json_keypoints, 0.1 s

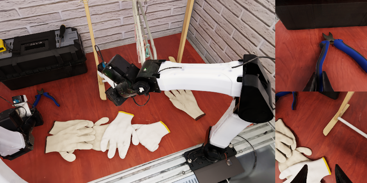R 292 -9 171, 52 32 -79, 53 -85 0, 46. L 419 350 30, 89 -4 -45, -5 -100 -1, 12. Camera -106 31 721, 56 -19 -81, -32 -95 0
{"right": {"points": [229.7, -47.6, 266.6, 274.4, 18.8, 171.3, 309.4, -37.2, 171.6]}, "left": {"points": [312.1, 353.9, 83.8, 418.7, 333.6, 30.0, 420.2, 365.5, 30.5]}}

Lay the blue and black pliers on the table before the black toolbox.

{"right": {"points": [229.8, -47.5, 266.9, 274.2, 19.3, 171.6, 309.7, -37.5, 171.8]}, "left": {"points": [305.2, 350.1, 75.3, 408.6, 311.9, 20.8, 414.4, 365.5, 20.8]}}
